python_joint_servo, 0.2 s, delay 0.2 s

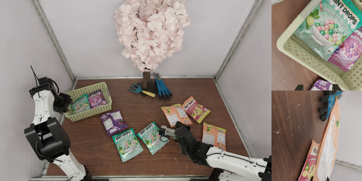R joints 47 65 22 8 43 -62, 285 -167 119, 90 -2 -43, 43 -5 90, 8. L joints 27 104 95 -65 14 -44, 375 452 164, 34 -10 -93, 87 -33 36, 34. Camera -112 52 882, 64 2 -76, 0 -100 -2
right.servo_j([0.826, 1.143, 0.392, 0.140, 0.752, -1.090])
right.gripper.move(0.008)
left.servo_j([0.465, 1.808, 1.655, -1.141, 0.251, -0.769])
left.gripper.move(0.034)

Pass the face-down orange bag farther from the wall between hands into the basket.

right.servo_j([0.633, 1.290, 0.380, 0.511, 0.220, -1.274])
right.gripper.move(0.000)
left.servo_j([0.404, 1.841, 1.706, -1.219, 0.507, -0.691])
left.gripper.move(0.048)
